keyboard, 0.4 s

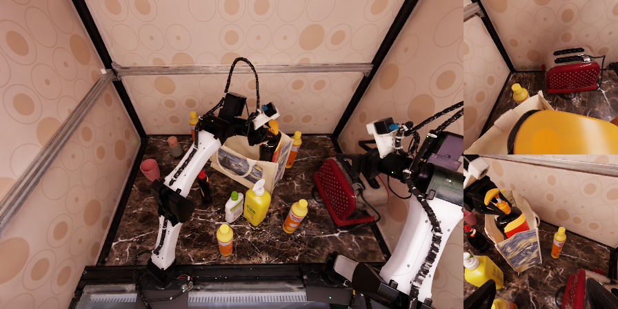R 352 447 387, -46 41 79, 86 0 50, 95. L 145 508 525, 90 38 19, 15 14 -98, 34. Camera 881, 0 77 64, 100 0 0

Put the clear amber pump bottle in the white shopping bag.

L> d11 f50 w8 k5 e3 j2 x34
